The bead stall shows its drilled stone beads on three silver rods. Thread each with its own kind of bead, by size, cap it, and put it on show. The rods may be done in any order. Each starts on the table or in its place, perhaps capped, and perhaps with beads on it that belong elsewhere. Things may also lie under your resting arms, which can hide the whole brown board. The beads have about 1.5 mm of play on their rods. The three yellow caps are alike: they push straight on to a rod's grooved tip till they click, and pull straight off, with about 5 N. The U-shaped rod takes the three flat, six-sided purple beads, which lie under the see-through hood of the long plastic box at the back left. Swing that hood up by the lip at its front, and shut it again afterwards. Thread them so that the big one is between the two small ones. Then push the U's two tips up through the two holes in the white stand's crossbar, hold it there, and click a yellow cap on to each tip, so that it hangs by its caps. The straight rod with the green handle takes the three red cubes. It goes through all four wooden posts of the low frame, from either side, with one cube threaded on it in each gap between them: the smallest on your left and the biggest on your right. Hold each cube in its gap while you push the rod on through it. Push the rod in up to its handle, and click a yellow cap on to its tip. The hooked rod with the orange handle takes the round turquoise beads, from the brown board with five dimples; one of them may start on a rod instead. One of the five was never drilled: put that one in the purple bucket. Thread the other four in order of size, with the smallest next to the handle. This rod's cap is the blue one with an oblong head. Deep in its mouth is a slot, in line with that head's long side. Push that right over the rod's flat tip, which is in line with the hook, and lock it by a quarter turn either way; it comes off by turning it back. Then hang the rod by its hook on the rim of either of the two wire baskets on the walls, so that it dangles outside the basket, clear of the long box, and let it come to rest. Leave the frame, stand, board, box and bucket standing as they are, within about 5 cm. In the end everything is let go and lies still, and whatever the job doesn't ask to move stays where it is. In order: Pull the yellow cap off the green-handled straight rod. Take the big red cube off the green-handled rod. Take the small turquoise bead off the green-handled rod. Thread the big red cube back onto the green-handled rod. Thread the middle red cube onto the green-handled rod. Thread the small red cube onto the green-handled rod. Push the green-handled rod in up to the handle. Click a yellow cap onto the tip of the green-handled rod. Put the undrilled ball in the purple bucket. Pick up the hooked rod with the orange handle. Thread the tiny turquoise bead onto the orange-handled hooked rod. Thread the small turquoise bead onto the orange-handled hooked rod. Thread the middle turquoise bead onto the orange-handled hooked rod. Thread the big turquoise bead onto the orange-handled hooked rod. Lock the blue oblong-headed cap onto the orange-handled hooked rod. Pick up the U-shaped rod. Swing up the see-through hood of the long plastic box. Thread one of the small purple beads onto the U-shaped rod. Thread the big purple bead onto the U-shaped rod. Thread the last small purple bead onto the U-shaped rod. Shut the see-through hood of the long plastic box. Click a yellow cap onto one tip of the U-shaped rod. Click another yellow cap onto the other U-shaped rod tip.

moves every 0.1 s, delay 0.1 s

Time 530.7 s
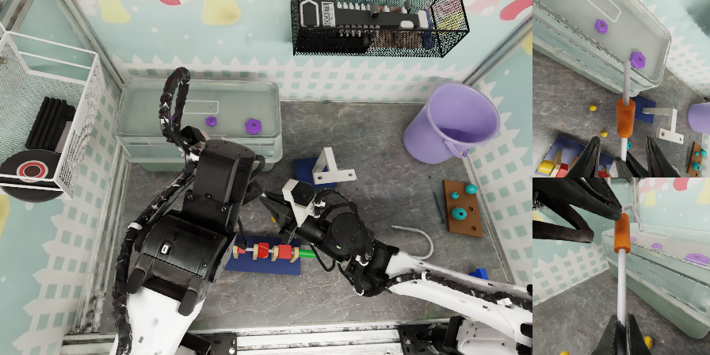C566 R508633298420511559560510580007 L494615304512569571580451535038

R499502499 L500497502
L500498501
hold
hold
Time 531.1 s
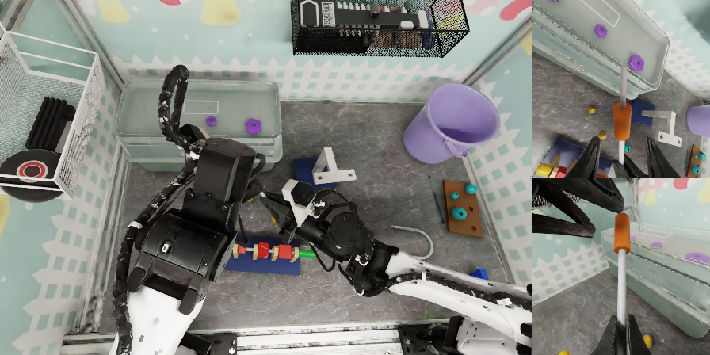C566 R508633298420512559560510580007 L494614305511569572580451535038

hold
L501506505501501500500
L502510510
L503515513502502500500
L503519513
L502517508
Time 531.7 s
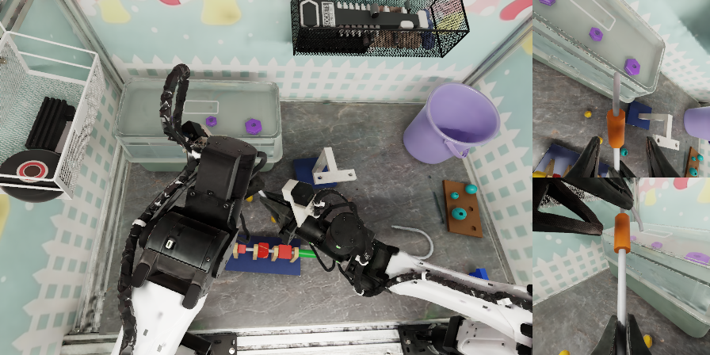C566 R508633298420512559560510580007 L495614307512566574579449533038

L502513508
L501512506
L501515506499502500500
L501517506
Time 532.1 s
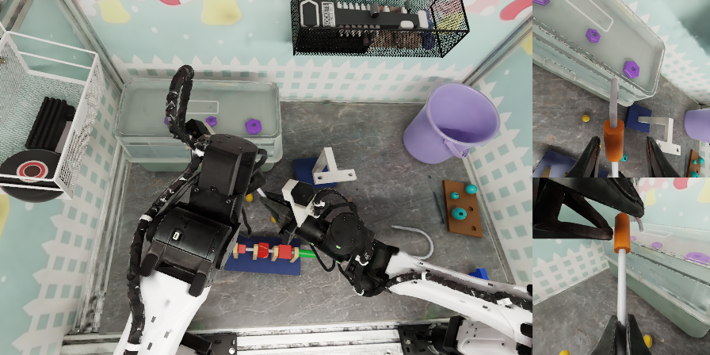C566 R508633298420512559560510580007 L496616310512565575579448533038

L501517506
L501515506
L501513504
L500512501
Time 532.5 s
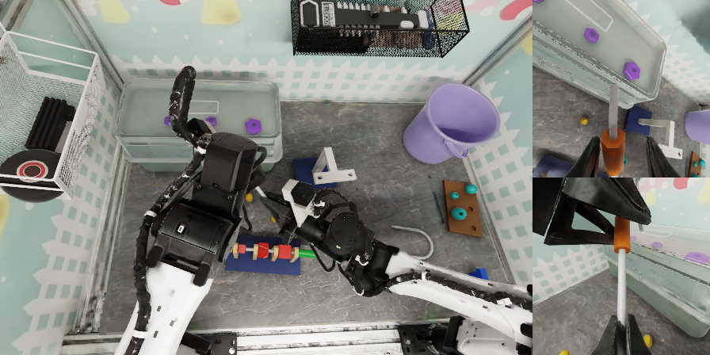C566 R508633298420512559560510580007 L496618312512565575579448532038

L500512500
L499512499
L499512499498502501500
L499512498498502501500
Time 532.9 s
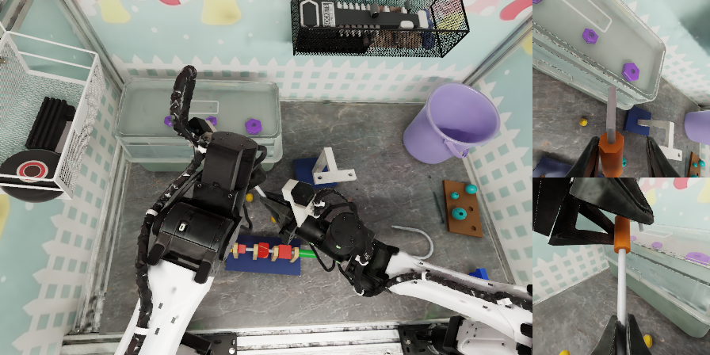C566 R508633298420512559560510580007 L496618313512565575579448532038

L500509498
L500503499
hold
hold
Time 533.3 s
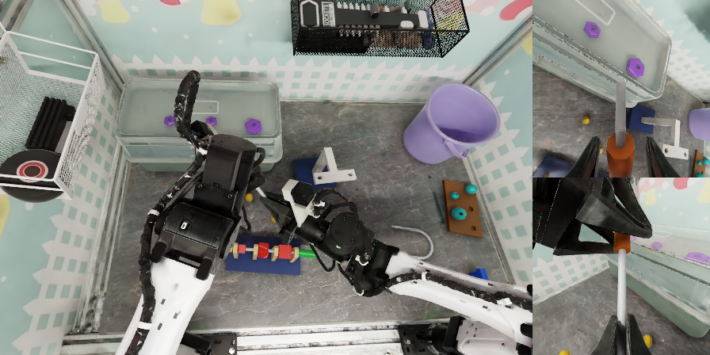C566 R508633298420512559560510580007 L496621312513566574580449532038

hold
hold
L500499499500500500462
L500499499500500500462
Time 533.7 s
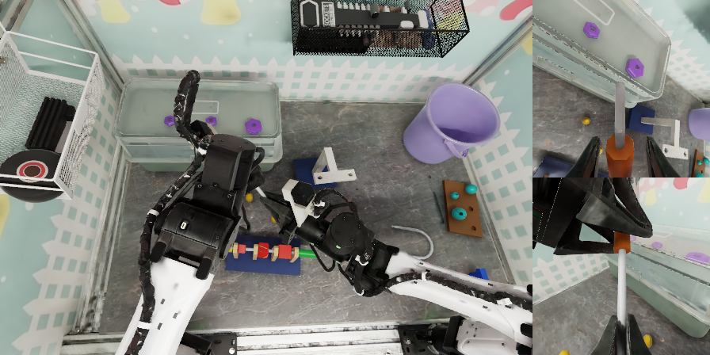C566 R508633298420512559560510579007 L496621312513566574580449532028

L500499499500500500484
L500499499500500500484
L500499499500500500483
R500501500500500500525
R500500500500500500525
R500501500500500500520
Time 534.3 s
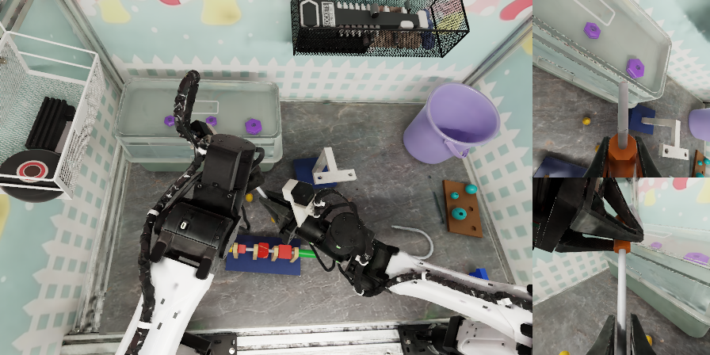C566 R508633298420512559560510579021 L496621312513566574580449532018

hold
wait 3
R507500495
R514499490
R521498485
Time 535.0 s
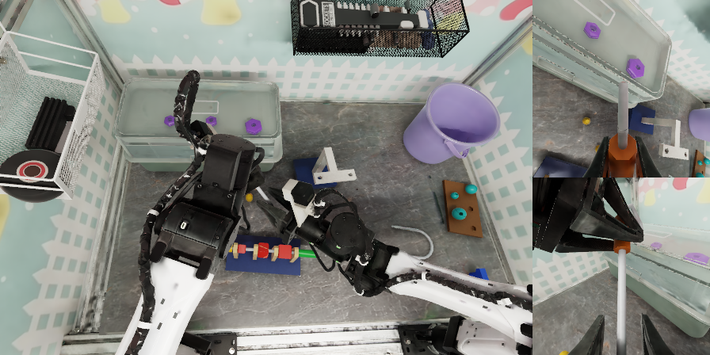C566 R508633298420512559560510579032 L496621312513566574580449532018

R525496482
R526483482498502500500
R527475482495504499500
R522479486494505498500
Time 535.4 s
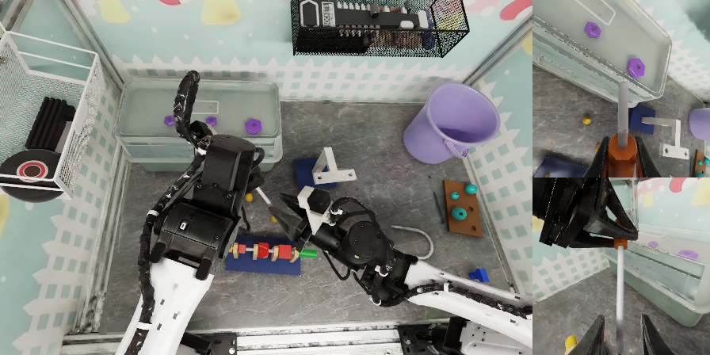C566 R515629293420511559560511579032 L496621312513566574580449532018

R524482491490508495500 L506503496495500496490
R525487498485511492500 L511508492490500493490
R526487501484512491500 L514510491487499491490
R535486502483513491500 L517513491484499490490
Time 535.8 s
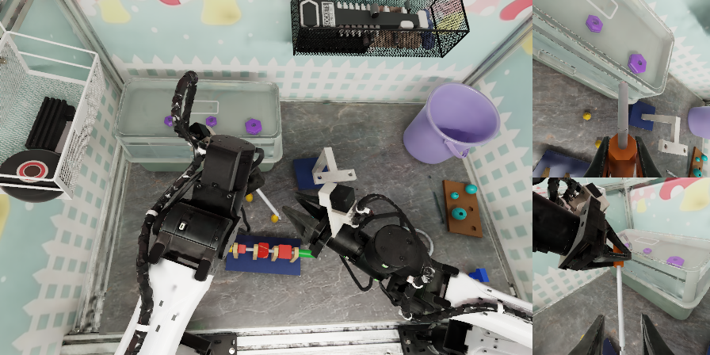C566 R521618291423515563564517575032 L496621310515569571578448534018

R543493503483513491500 L518519491482499490490
R548501505482514489500 L518522489481499490490
R552507507482514489500 L517521488481498490490
R555509508482514489500 L518519488481498489490
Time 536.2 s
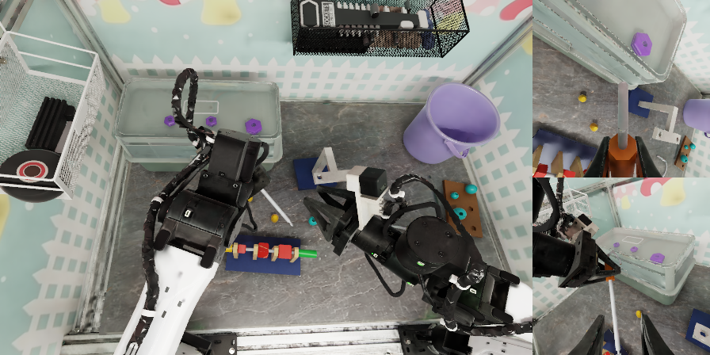C566 R531609291430525567572524566032 L501625308521576561573446542018

R556511506482513490500 L518518488481498489490
R543512502486510492500 L514515491485499492490
R541512500487508493508 L514516490484499492490
R543513500487507493508 L515516490484499492490
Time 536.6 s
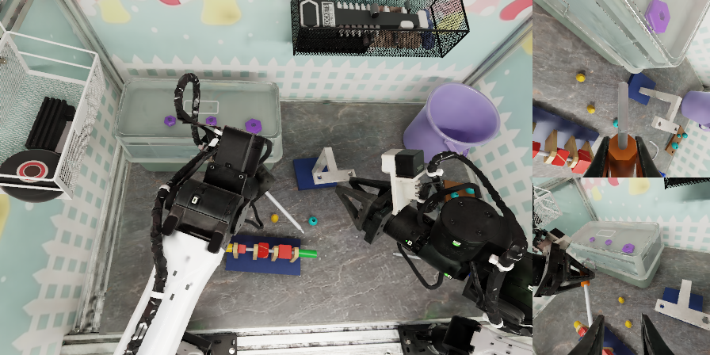C566 R545607294441538571581527553033 L505628305527582550568447550018

R550511503486508493505 L516517490482498491490
R540507501489506495500 L514515491485498492490
R538508498489505495500 L514515490484498492490
R539512498488505495500 L514515490483498492490
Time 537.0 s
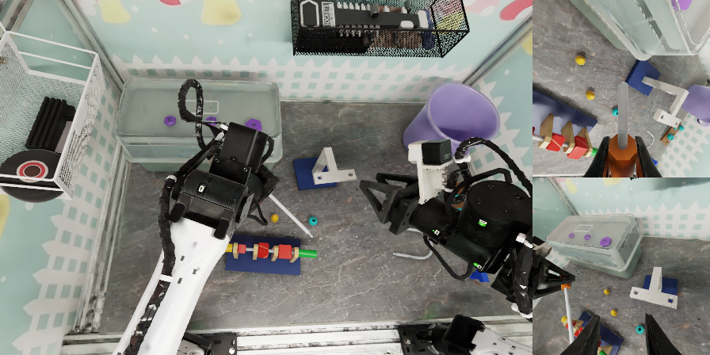C566 R557608297449546573586528543040 L508631303532585541564448557018

R547513501487506494500 L516517489482498491490
R538510498490505495500 L513515491484499492490
R536510496490504496500 L513515489484499492490
R537512496490503495500 L514515489483499492490
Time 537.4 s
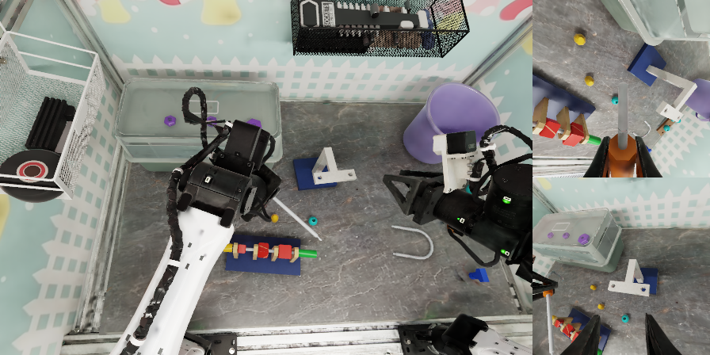C566 R570610300456554572590529532040 L511634300539587532560451563018

R544513499489504495500 L516517488481498491490
R536511498491503495500 L513514490484498492490
R533513496491501495500 L513514489483498492490
R534515496490501495500 L514514488482498491490
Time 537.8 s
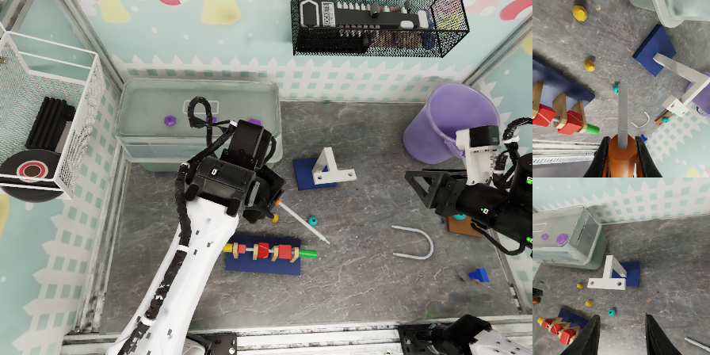C566 R583612302464561570593530522040 L515637298546587521556454569018

R541516499489502495500 L515518487480498491490
R532514498491502496500 L512516489482498492490
R529518498490501496500 L512515488482498492490
R531521498488501496500 L513516487481498492490
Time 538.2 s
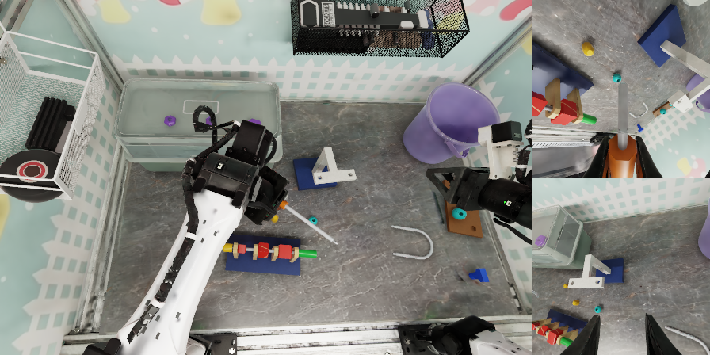C566 R595613304469566569595529514040 L519639296552584512552457574018

R539522501487502496500 L514519485478498491490
R531519500489501496500 L511519487480498493490
R528520498489500496500 L511519485479498493490
R529521497489501497500 L511519484478498492490
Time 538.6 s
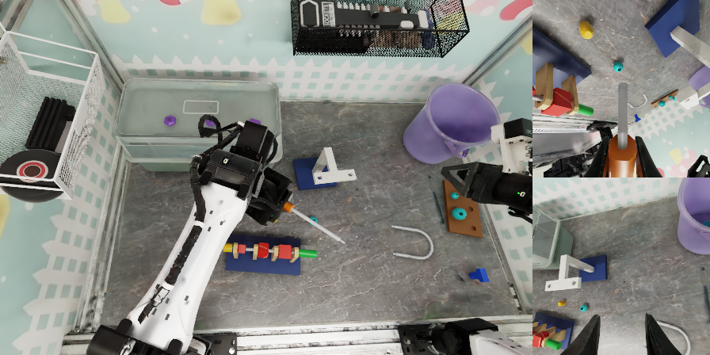C566 R607617306476572565596527506040 L523642294559581503549462578018

R536523500488502497500 L513521482476498491490
R530520499489502497500 L510519484479498493490
R528522498489501497500 L511518483479498493490
R529522498489502498500 L512517483478498492490
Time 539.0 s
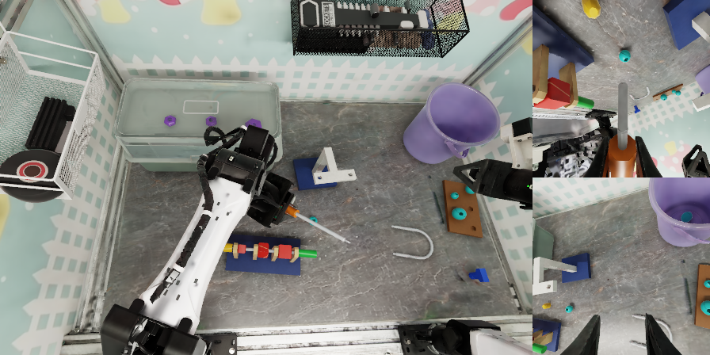C566 R618622308481578560597524498040 L527645291564576493546469583018

R536525499488504498500 L514518482476498491490
R529522498489502498500 L512518485479498493490
R526524498488502498500 L513516485479498492490
R528525498488502498500 L514515485479498491490
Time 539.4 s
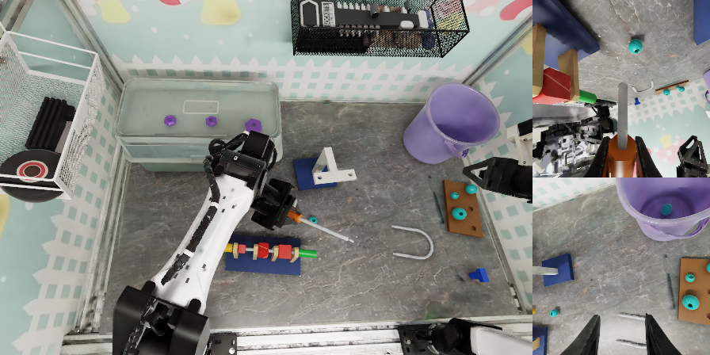C566 R628627310487583555597522490040 L529648288569570484543477587018

R535528499487505498500 L516516484477498490490
R529525497488504498500 L513515486479498492490
R527527496487504498500 L510511488484499494490
R528529496487504497500 L506506491488499496490
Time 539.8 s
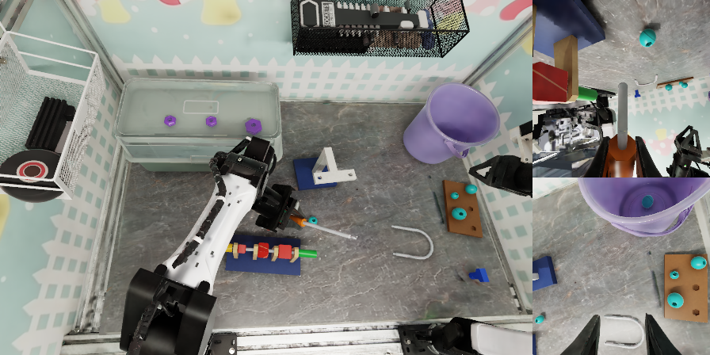C566 R637633313491586549597520483040 L532651286574563477541484590018

R534533497486506497500 L504505491489499498490
R528530495487505497500 L503506491489499499490
R526532496487506497500 L503507491490499499490
R525533496487506497500 L502507492491499499490
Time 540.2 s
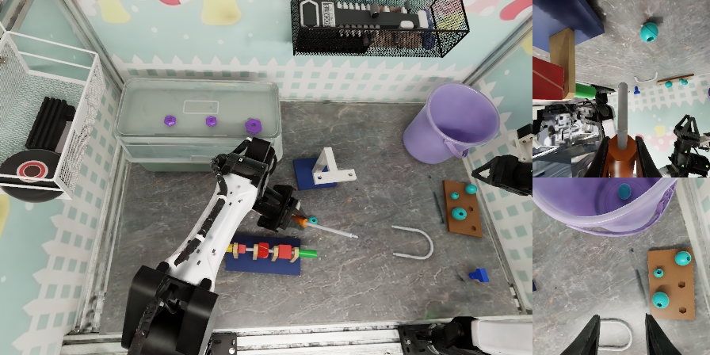C566 R647641314496591541596515475040 L534651286576560476540486590018

R529538498486508496500 L501505493493499500490
R525533496487507497500 L500502497496500500490
R521535496487508497500 L499500498
R518537495487509497500
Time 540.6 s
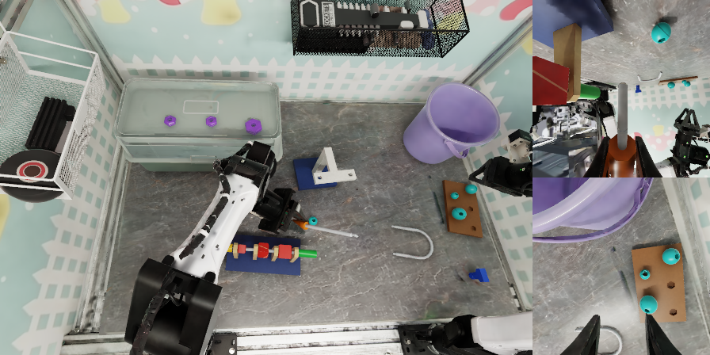C566 R653651316501595532594510468040 L534653284577558472540491591018

R518541496487510497500
R515538494488509497500
R511535493489507498500
R507531491490506498500 L500498502
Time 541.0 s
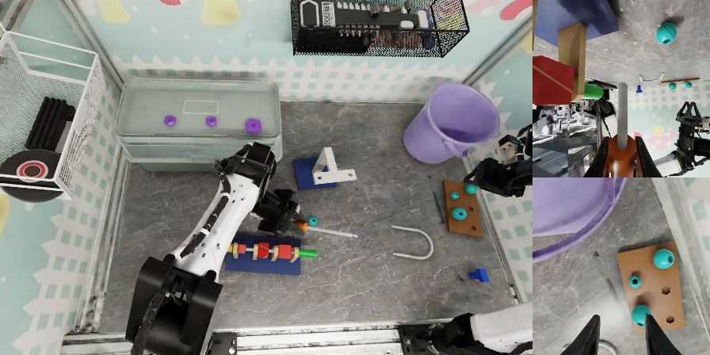C566 R658660317506597524592504461040 L534653284576558471540493592018

R504532490490505499500 L500499502
R502532488490504500500 L500499502
R501530487490503501500 L500499502
R500527486491502501500 L501499502
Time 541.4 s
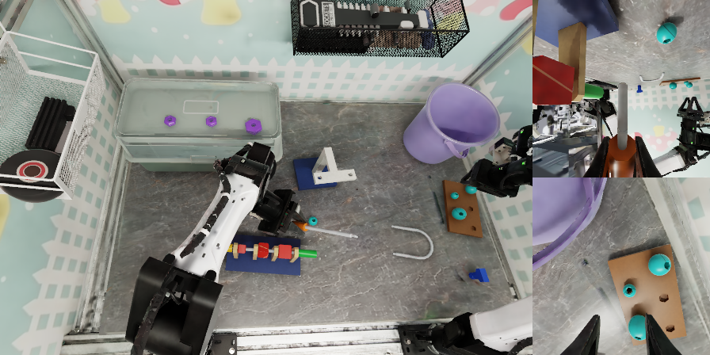C566 R660665318509597522590502456040 L534653284576558471540493591018

R499525486491502501500
R499525486491502501500
R499525486490502501500
R499525486490502501500
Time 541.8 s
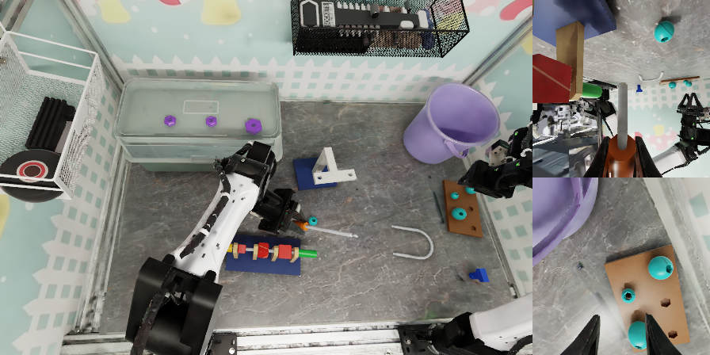C566 R661668319509597521589501455040 L534652284577558471540492591018

R498522484491501501500
R497518484491501501500
R497516484492501501500
R497514485492501501500
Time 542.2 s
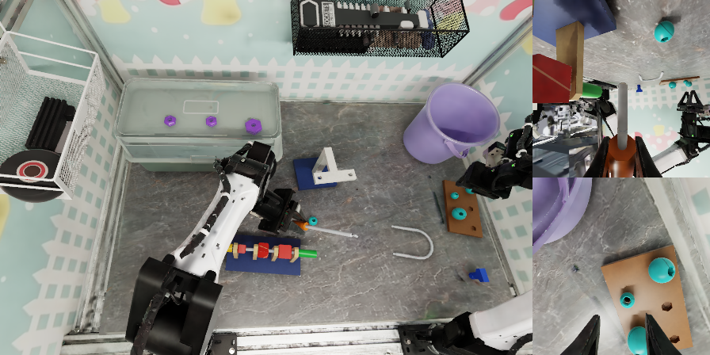C566 R661671319510598520589500454040 L534652284577558471540492591018

R496514485492500501500
R496514484491500501500
R496513485492500501500
R497510488494500501500
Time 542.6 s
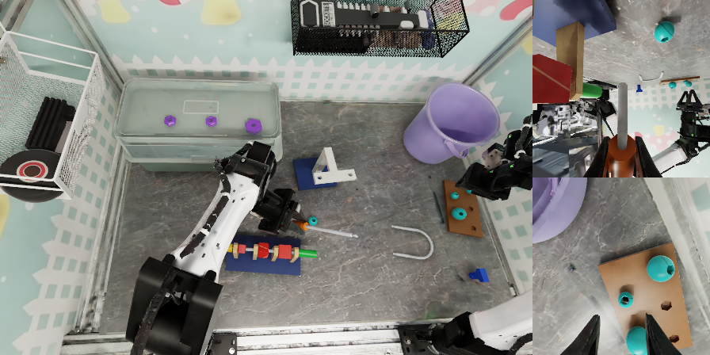C566 R661672318510598517589499453040 L534653284577558471540492591018

R497505492496500501500
R499501497
hold
hold
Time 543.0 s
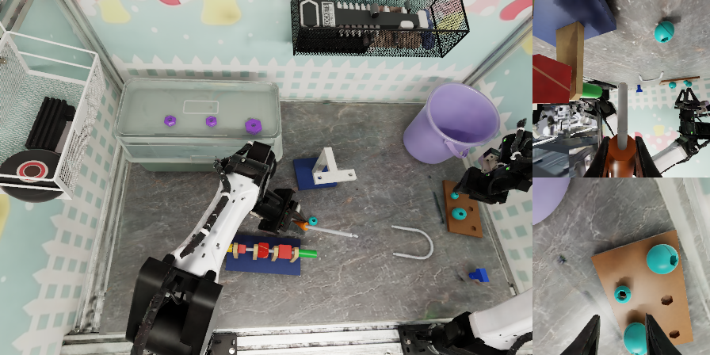C566 R661674315509599513588497453040 L534653284577558471540492591018

R500498502
R500498502
R500498502
R501498502
R501498502
R501498502
R501498502
R501498502
R501498502
R500498502
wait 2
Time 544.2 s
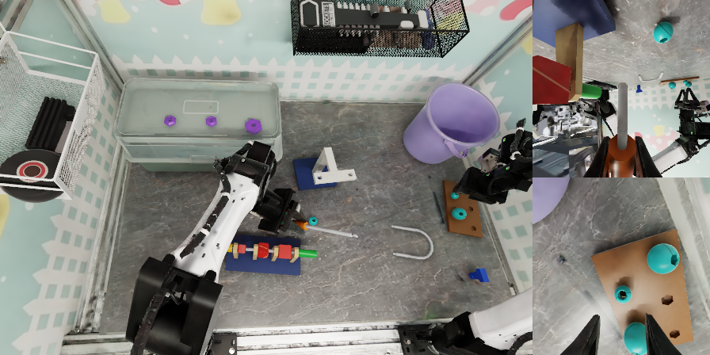C566 R661674315509599512589497454040 L534653284576558472540492591018

hold
R502504500505496500500
R503509500510492499500
R503513500514488499500
R503510503518486498500
R507503510522486497500
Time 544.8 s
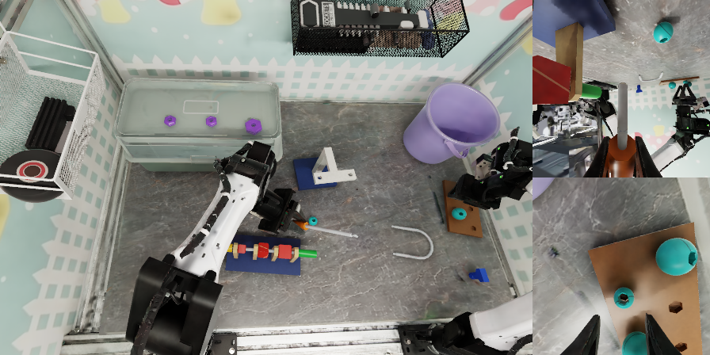C566 R660679313508599515591499458040 L534653284576558472540492591018

R507500513522486496500
R505497514519487497500
R504497514516490497500
R503497513513492498500
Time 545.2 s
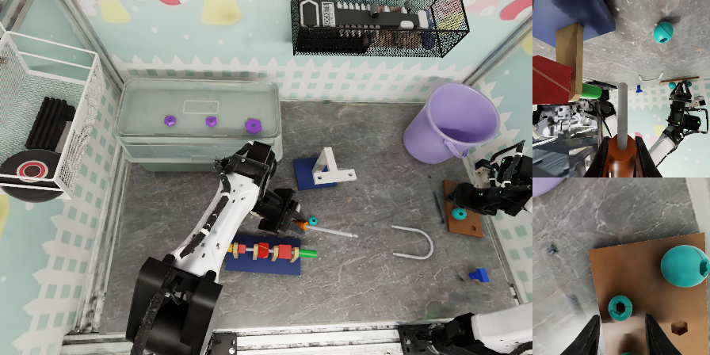C566 R661684313507595531595504469040 L534653284576558472540492591018

R503498510511493498500
R502501507509494499500
R501501504507496499500
R500501501505497500500
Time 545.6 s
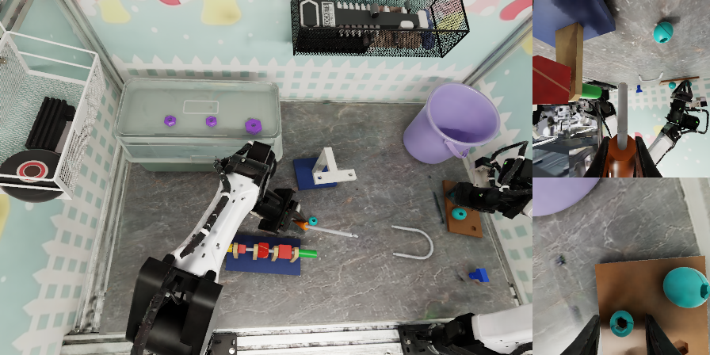C566 R662684317507592540597504474040 L534653284576558472540492591018

R499501499503498501500
R499502497
R499502497
R499502497
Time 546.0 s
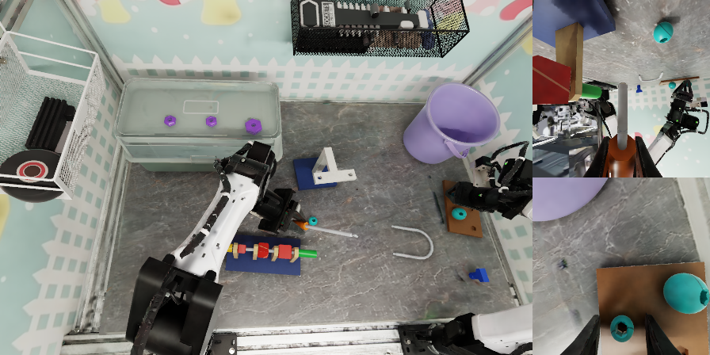C566 R662684318507591542597504475040 L534653284576558472540492591018

R498502496
R498502496
R498502496
R498502496
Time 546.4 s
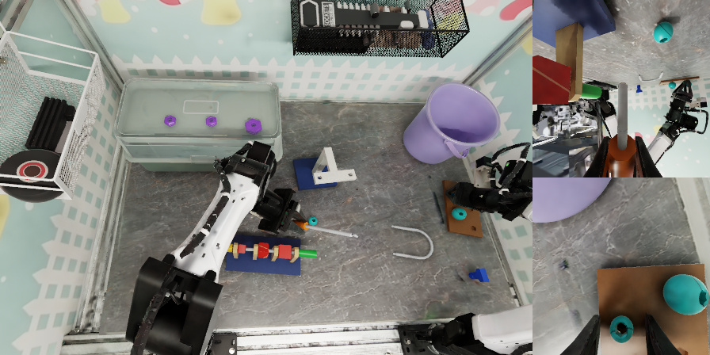C566 R662684318506590544597505476040 L534653284576558472540492591018

R498502496
R499502496
R499502496
R498502497
